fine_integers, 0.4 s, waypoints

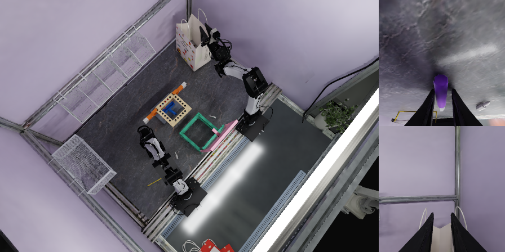R 508 -408 378, 86 -22 45, -25 -97 0, 30. L 280 240 15, -15 6 -99, -33 -94 0, 29. Camera -11 290 1498, 18 -20 -96, -74 -67 0
50754,-40822,37809,15278,-1983,24934,2979,27991,24028,1477,-30571,5207,2473,2884

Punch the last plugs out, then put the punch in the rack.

50029,-40579,38084,15177,-1968,24936,2956,27576,24361,1094,-30522,5215,2582,2338
